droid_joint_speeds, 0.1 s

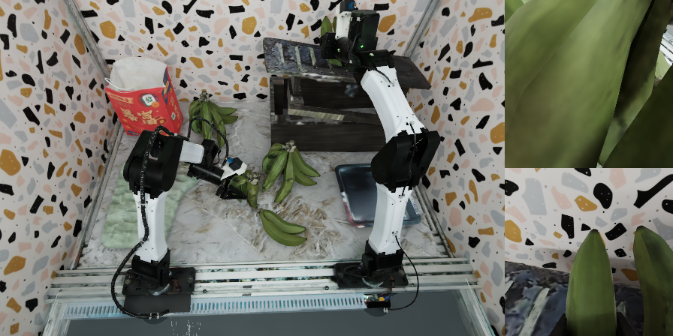R joints 8 120 129 -27 -4 6, 604 -207 379, 93 20 -31, 17 -98 -12, 35. L joints -18 122 67 -39 70 86, 275 51 51, -31 -89 -33, -95 28 15, 60. Camera -179 46 851, 56 -2 -83, -3 -100 0

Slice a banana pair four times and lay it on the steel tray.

[0.01, 0.01, 0.02, 0.00, 0.00, 0.00, 0.70, 0.00, 0.00, 0.00, 0.00, 0.00, 0.00, 0.41]
